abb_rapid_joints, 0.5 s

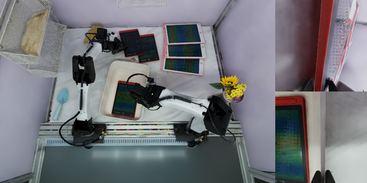R joints 62 91 63 -49 9 72, 169 -30 82, 22 12 -97, -17 -97 -15, 5. L joints -7 152 121 -26 54 -43, 565 98 21, 21 -85 -49, 21 -45 87, 19. Camera -45 4 911, 30 1 -95, -1 -100 -1
T_ROB_R: MoveAbsJ [62.0,90.8,62.8,-49.2,8.8,71.9], vmax, fine, tool0;
T_ROB_R: g_MoveTo 4.8;
T_ROB_L: MoveAbsJ [-7.0,151.7,120.6,-26.4,54.2,-43.0], vmax, fine, tool0;
T_ROB_L: g_MoveTo 19.1;

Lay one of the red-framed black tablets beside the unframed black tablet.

T_ROB_R: MoveAbsJ [61.0,93.1,61.8,-47.8,9.9,74.8], vmax, fine, tool0;
T_ROB_R: g_MoveTo 0.5;
T_ROB_L: MoveAbsJ [-6.2,153.8,130.4,-44.4,47.4,-30.6], vmax, fine, tool0;
T_ROB_L: g_MoveTo 19.7;
